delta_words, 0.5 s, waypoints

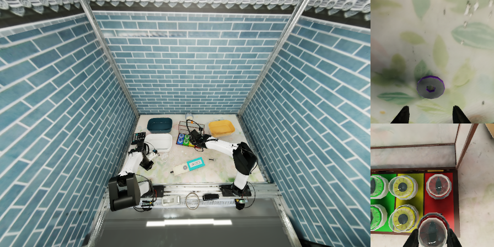R 113 803 462, 4 83 56, 98 6 -16, 30. L -281 851 268, -1 100 0, 85 0 -52, 46. Camera 891, 1 77 63, 100 -1 0

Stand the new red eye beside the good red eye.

R right 10 down 14 away 5 tipaway 1 cw 2 tipright 4 close 11 L right 0 tipaway 0 close 1
